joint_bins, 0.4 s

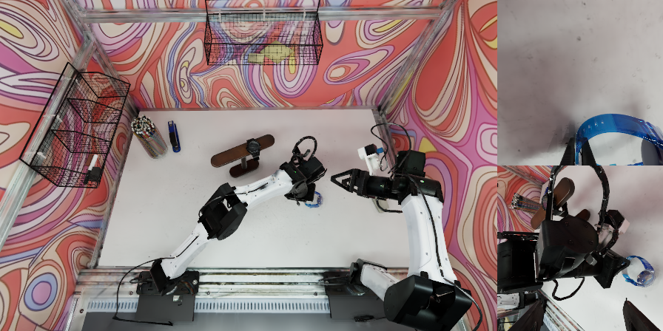R joints -16 67 59 -60 -53 -3, 263 -239 230, 44 71 -56, 16 -67 -73, 68. L joints -57 143 122 -50 4 -40, 302 -165 17, 11 -30 -95, -29 -92 26, 4. Camera -83 19 938, 49 2 -87, 0 -100 -2

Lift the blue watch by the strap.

157 127 114 177 142 173 190 137 78 63 177 132 134 0
